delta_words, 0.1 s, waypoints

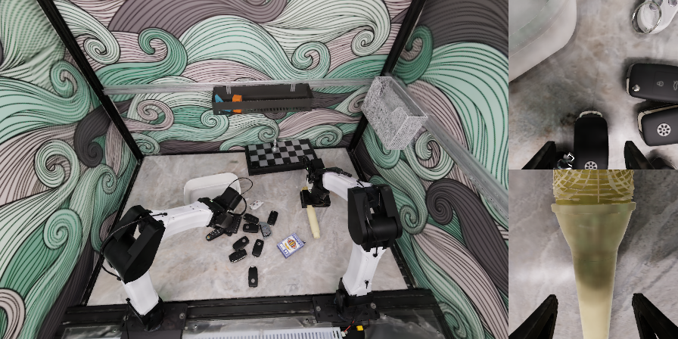R 227 813 487, -1 99 14, 100 0 5, 64. L -111 819 411, 10 94 32, 95 1 -32, 59. Camera 856, -1 76 65, 100 2 0

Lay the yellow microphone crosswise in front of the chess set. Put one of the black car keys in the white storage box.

R left 2 down 21 away 5 tipaway 1 close 1 L down 19 away 3 tipaway 1 ccw 1 close 1
